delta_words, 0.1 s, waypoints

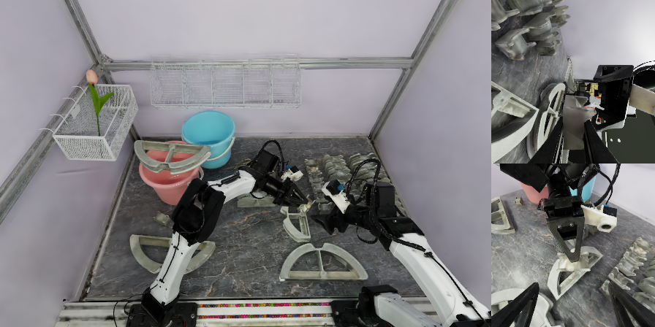R 242 695 392, -65 55 52, 63 1 78, 89. L 194 728 431, 87 20 -44, 16 -98 -12, 25. Camera 864, 0 77 64, 100 0 0

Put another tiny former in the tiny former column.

R left 7 down 5 away 11 open 1 L right 0 tipaway 0 close 25
